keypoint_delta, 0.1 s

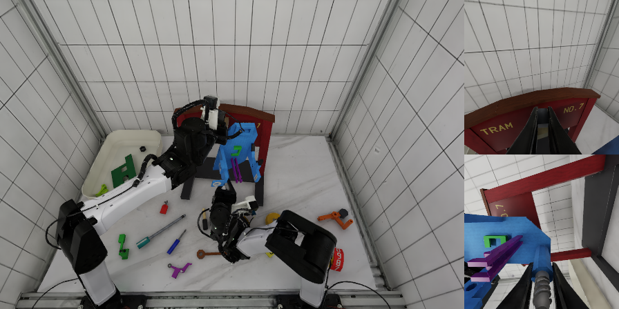R -21 690 459, 7 -3 100, -23 97 5, 26. L -36 495 578, 34 3 94, 94 3 -34, 14. Camera 880, 0 76 64, 100 0 0

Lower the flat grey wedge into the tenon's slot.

R496508497487530503503480499 L481481489484495506509496496
